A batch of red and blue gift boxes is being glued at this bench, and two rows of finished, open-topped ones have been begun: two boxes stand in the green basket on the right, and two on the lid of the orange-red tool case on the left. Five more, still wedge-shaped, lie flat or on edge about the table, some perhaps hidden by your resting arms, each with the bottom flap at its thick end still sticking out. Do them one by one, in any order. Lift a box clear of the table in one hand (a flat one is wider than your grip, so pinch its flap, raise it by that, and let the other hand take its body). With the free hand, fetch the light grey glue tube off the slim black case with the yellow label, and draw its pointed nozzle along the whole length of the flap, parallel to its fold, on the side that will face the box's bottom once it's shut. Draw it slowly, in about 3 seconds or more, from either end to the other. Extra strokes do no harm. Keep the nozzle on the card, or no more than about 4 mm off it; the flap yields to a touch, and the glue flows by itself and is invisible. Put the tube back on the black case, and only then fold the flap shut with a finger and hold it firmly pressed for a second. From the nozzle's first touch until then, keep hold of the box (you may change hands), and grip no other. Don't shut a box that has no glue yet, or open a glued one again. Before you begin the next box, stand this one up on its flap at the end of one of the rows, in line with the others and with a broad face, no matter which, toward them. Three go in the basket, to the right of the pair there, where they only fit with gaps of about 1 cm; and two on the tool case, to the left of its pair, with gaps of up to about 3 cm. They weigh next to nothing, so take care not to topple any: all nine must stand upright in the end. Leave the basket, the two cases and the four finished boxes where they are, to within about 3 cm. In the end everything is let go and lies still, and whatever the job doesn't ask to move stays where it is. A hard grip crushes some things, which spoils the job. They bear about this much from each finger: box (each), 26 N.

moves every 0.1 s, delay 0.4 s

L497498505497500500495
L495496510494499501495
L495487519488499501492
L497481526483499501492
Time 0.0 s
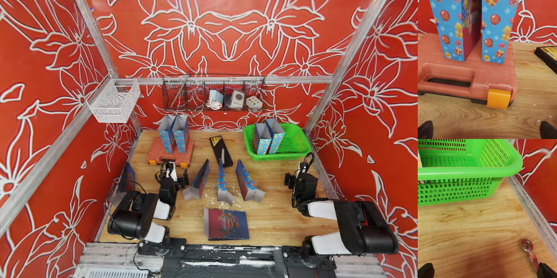C548 R615701374535542584594482470094 L455698380501526596600495501095

L510481520476499501492
L521489510468499501492
L530500495465498501492
L533504486466497501492
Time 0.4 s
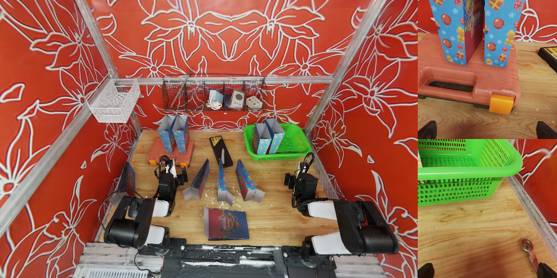C548 R615701374535542584594482470094 L454694384500530595600495502087

L526509481469496502492
L525510480471495502492
L526505480473495502492
L530498481476495502492
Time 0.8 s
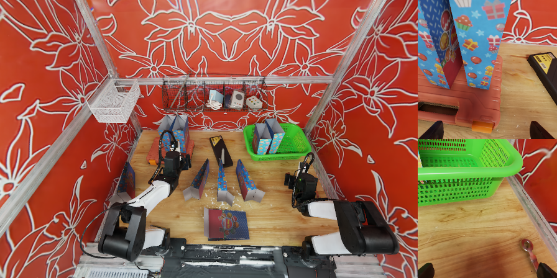C548 R615701374535542584594482470094 L463681392503547588600494500075

L532496481477495502493
L531498480477495502500
L530500479477496502500
L530503479477496503500
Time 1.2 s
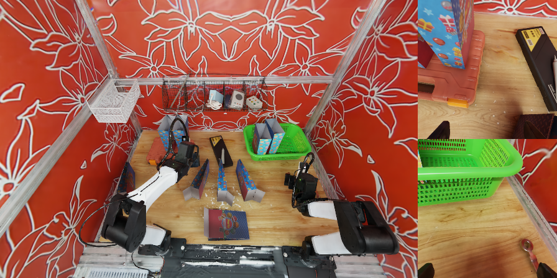C548 R615701374535542584594482470094 L478680389503570572600495501062

L532505478476497503500
L530506479477498502500
L528509479477499502500
L523511479479499502500
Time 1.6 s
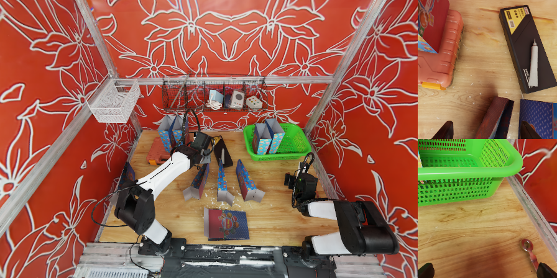C548 R615701374535542584594482470094 L491677386503582557600495502059

L521511481481500502500
L517511482483500502500
L513509485485500502500
L510508487487500502500
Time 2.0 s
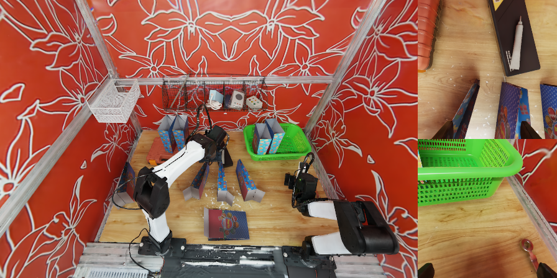C548 R615701374535542584594482470094 L503678384503591541600496503059

L507507488489501502500
L506507489490501502500
L506506490491501502500
L507505491492501502500
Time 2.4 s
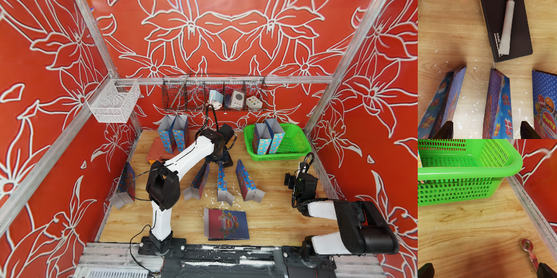C548 R615701374535542584594482470094 L508681382503595530600496502059

L505504491494500502500
L503504492494500502500
L502504493494500502500
L501503494495500502500
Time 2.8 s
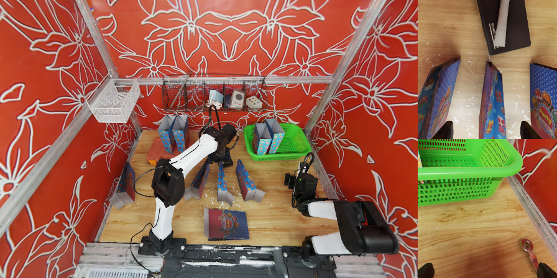C548 R615701374535542584594482470094 L511682381504597523600496501059

L500503494496500502500
L499502494497500502500
L499501495497499502500
L498501495497499502500
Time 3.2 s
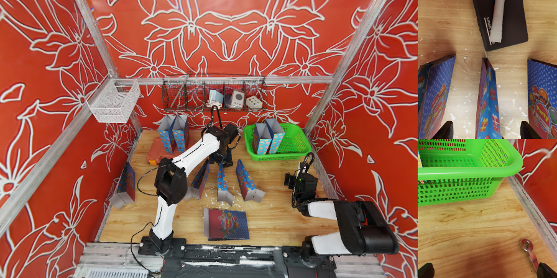C548 R615701374535542584594482470094 L513683380504598520600496501059

L498501495497500502500
L499502495
L499501497
L500501498
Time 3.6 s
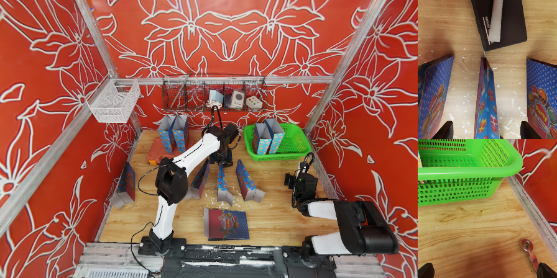C548 R615701374535542584594482470094 L513683380504598519600496501059

hold
hold
hold
L502505499498500500500
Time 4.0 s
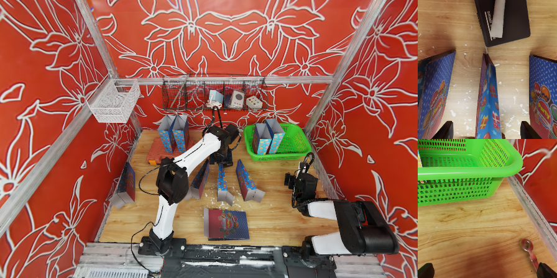C548 R615701374535542584594482470094 L513684379503599517600497501059

L503511498496500500500
L504520497493500501500
L504525496491501501500
L503523496491501500500
L501519497492500500500
L500514498493500499500
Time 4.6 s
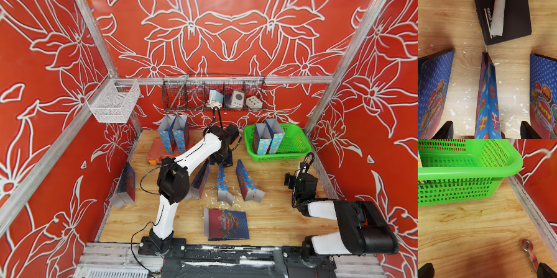C548 R615701374535542584594482470094 L513686378502599513600498501059

L499512498494500499500
L498511499495501499500
L497509500495501500500
L496510501495500500500
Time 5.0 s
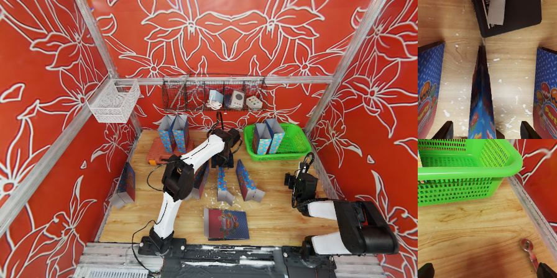C548 R615701374535542584594482470094 L515693377501600505600499500059

L495511502495500500500
L494510502496500500500
L494506502497500500500
L495504501
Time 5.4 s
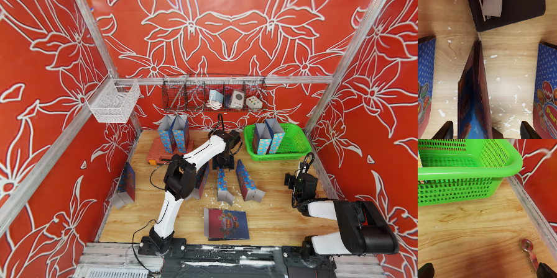C548 R615701374535542584594482470094 L516696376502600500600498500059

L495503501
L494502502
L494502502
L494502502
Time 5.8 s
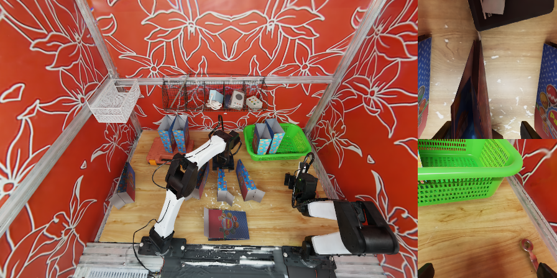C548 R615701374535542584594482470094 L516698376502600497600498501059

L495502501
L497502500
L498502499
L499502498
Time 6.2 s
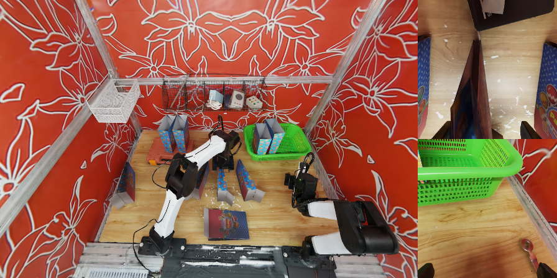C548 R615701374535542584594482470094 L516698376502600497600498501059

L499501499
hold
hold
L499501499500500500495
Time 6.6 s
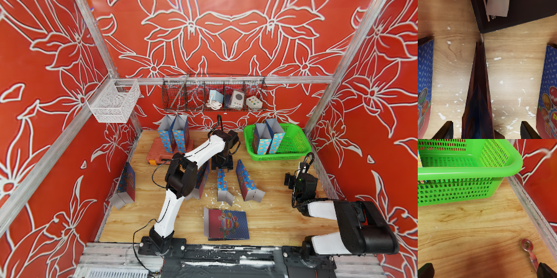C548 R615701374535542584594482470094 L515699376502600497600498500059

L499501499500500500495
L499501499500500500494
L500499501500500500494
L501498501501500500494
L501498501501500500494
L501498501501500500494
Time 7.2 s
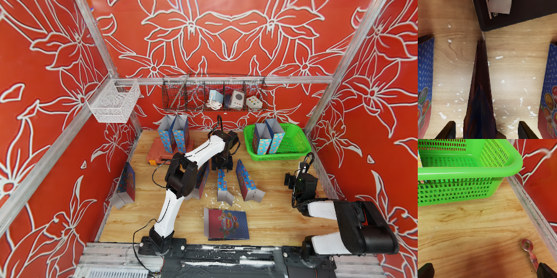C548 R615701374535542584594482470094 L514699376501600495600499500053

L501498501501500500494
L501498501501500500494
L501498501501500500494
L501498501501500500494
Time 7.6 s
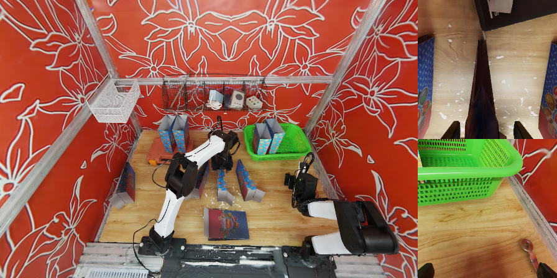C548 R615701374535542584594482470094 L514699376501600495600499500045

L501498501501500500494
L501499501500500500494
L501498501501500500494
L501499501500500500494
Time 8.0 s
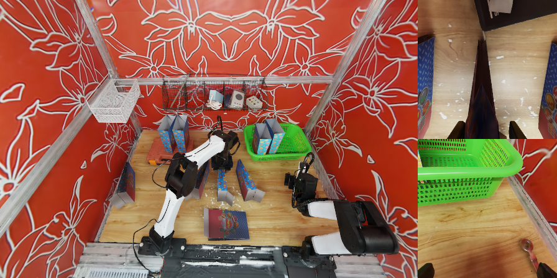C548 R615701374535542584594482470094 L514699376501600495600499500037

L500500500500500500494
L500501500500500500494
L500501499500500500495
L500501499500500500495
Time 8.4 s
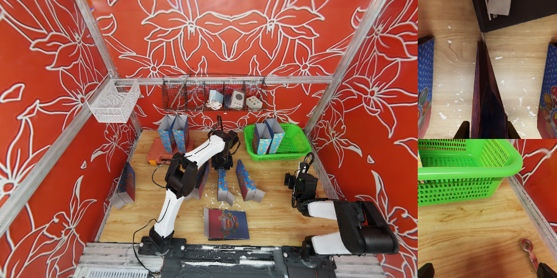C548 R615701374535542584594482470094 L515699376502600496600498500028

R492500502499499501495 L500495499501500500507
R483499503498499502495 L499488499502500500500
R471496506496498503494 L496476497504500499500
R463490510495498505494 L494465495507499497500
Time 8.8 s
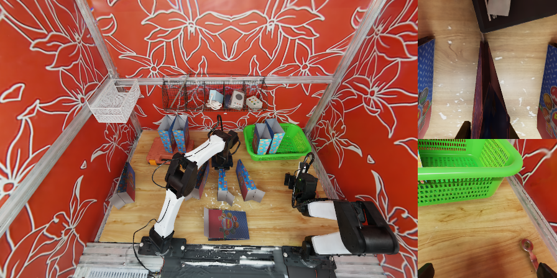C548 R615701374535542584594482470094 L515699376502600496600498500027

R465486510495500505494 L492457494508498496500
R468484509494501505494 L487451490509496493500
R469486507492502505494 L482454485508495491500
R468485507491501505494 L479459481507494491500
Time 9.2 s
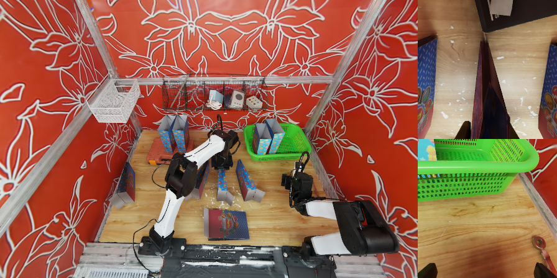C548 R608702375530546583595483475088 L514698376501600497600499500027

R479489503493502503494 L486470488505495492500
R480490503492502503494 L486470492506494490500
R479491504491502502494 L484471491505493488500
R470484510491500503494 L479467487505492486500
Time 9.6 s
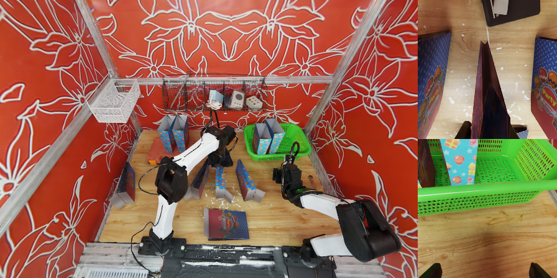C548 R593695381523552582597488481078 L509683372507600506600493502027

R478488508494501502494 L486469491506494487500
R478492506493501502494 L487468495507494486500
R476494507492501502494 L485471497506494486500
R468489512492500502494 L480470498506493485500
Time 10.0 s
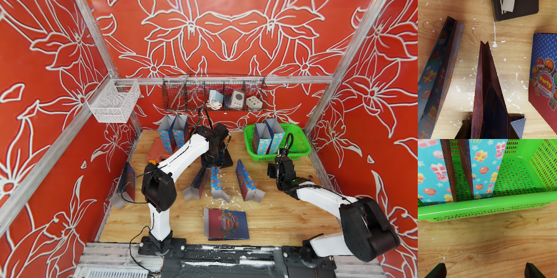C548 R584690384518557580598491484070 L503675368514598510599485508027

R476489510494501502494 L486474498506495487500
R476493508494501501494 L487475502507495486500
R474498509493501501494 L486477506506496485500
R465498513494500501494 L480477511506494483500
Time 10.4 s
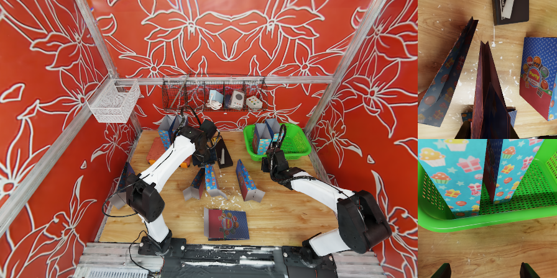C548 R577686388515562577599493486063 L498667367522596517596475513027

R474498509495500501494 L487480509507497486500
R475501508496501501500 L490482514507499487500
R473503510496501501500 L490485520506500487500
R463504515496500501500 L484485529506498485500
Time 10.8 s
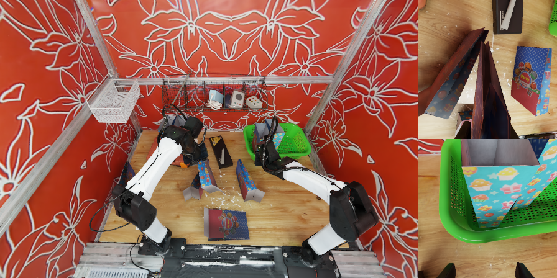C548 R567683393512565575599496488055 L491661368531592523591465520027

R471504510497500500500 L489487525506499488500
R473506509497501500500 L494489528505501490500
R472508510497502500500 L496491532504502492500
R464509515498502500500 L492493538503501492500
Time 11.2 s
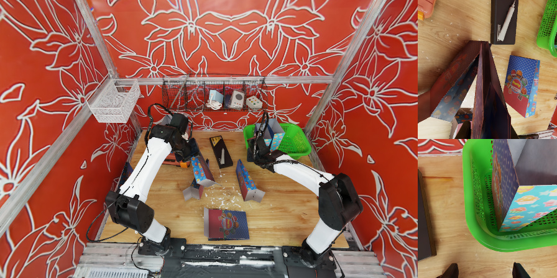C548 R555682398508568573600498491051 L482657373539588528585454526027

R473509509 L492496528502501494500
R475512507498502499500 L495496519501502496500
R475512510498502499500 L499495514500503497500
R467513515 L498494516500502498500
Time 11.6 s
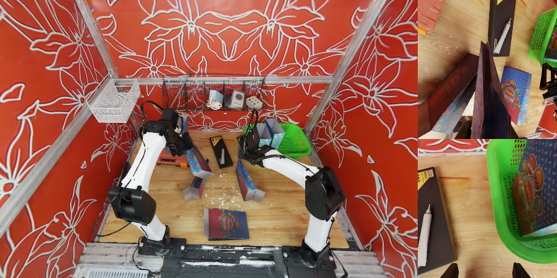C548 R546684402506570571600500492051 L479656381543585530581449528027

R475512509 L498497512
R478514505498502498500 L499498506
R483512505498503498500 L500496502501502497500
R482510509500503499500 L501494503502502497500
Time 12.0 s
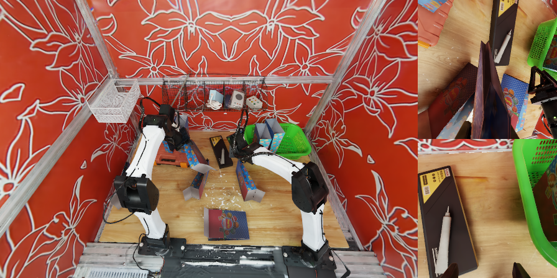C548 R536687406504571570600501493051 L476657388544585528580449530027

R484512506499502498500 L501494504502502497500
R487512503499502497500 L502494504502502497500
R491509502499502497500 L502495504502502497500
R493507502500502497500 L502495503502501498500
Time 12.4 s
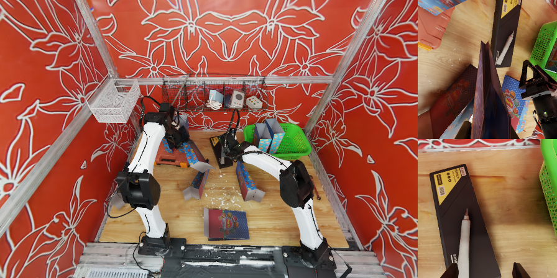C548 R527691409503572569600502494051 L475658389543586526581450532027

R494506502500502497500 L501497502
R494507502500503498500 L501498502
R494508502500502498500 L501499502
R494509501499502497500 L500499502
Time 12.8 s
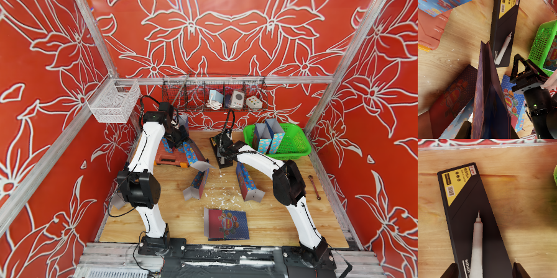C548 R522693411502573569600503494051 L475657390545585526580449531027

R495508501500502497500
R497506500500502497500
R500505498500502497500
R501504499500502497500
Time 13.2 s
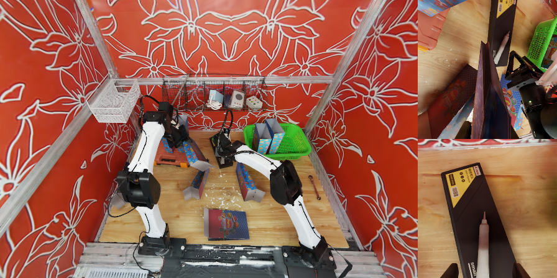C548 R519694412502573568600503494051 L476657390546585526580448530027

R501503500500502497500
R501503500500502497500
R501503499500502498500
R501504499
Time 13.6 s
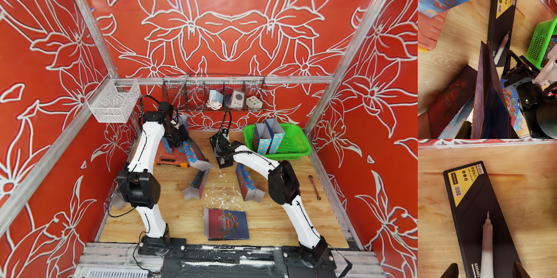C548 R518695412502573568600503494051 L476657390546585527580447530027

R501502499
hold
hold
hold
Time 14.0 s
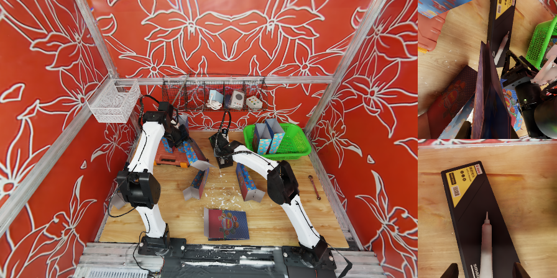C548 R518695412504573568600501493051 L476657390546585527580447529027

hold
R499506504
R499512507
R499521510
